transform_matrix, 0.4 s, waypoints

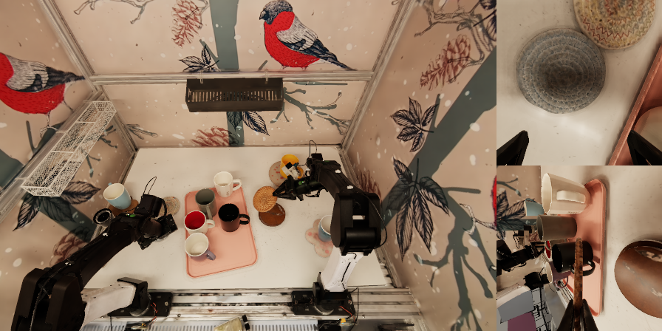R 339 -166 151, 3 84 -54, 7 -54 -84, 6. L 226 274 59, 28 3 -96, 51 -85 12, 92. Camera -127 -65 877, 65 1 -76, -1 -100 -1
right matrix: 0.997 0.072 0.033 0.339 0.011 -0.540 0.841 -0.166 0.079 -0.838 -0.539 0.151; gripper: 0.006
left matrix: 0.812 0.513 0.278 0.226 0.526 -0.850 0.030 0.274 0.252 0.121 -0.960 0.059; gripper: 0.092

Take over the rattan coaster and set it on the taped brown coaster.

right matrix: 1.000 -0.005 -0.012 0.329 0.008 -0.525 0.851 -0.192 -0.010 -0.851 -0.525 0.122; gripper: 0.003
left matrix: 0.721 0.657 0.220 0.230 0.654 -0.750 0.099 0.276 0.230 0.072 -0.971 0.056; gripper: 0.093
